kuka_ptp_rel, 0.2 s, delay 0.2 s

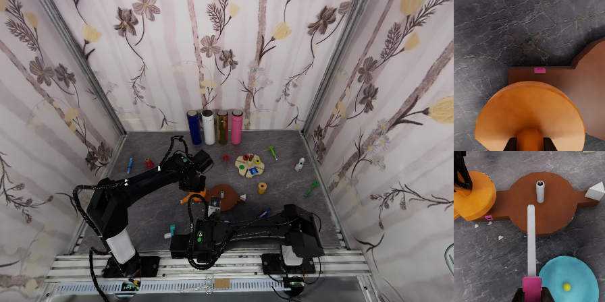R joints 89 96 75 -70 46 100, 125 -15 156, 72 -4 -70, -14 -99 -9, 12. L joints -42 103 83 -61 -6 -36, 284 69 107, 20 -2 -98, -12 -99 0, 20. Camera -141 -59 877, 64 -1 -77, -2 -100 0

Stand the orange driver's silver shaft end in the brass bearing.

R: GRIP(0.0)
L: PTP_REL {A1 -0.03, A2 -0.07, A3 -0.14, A4 0.11, A5 -0.03, A6 0.02}
L: GRIP(0.0)
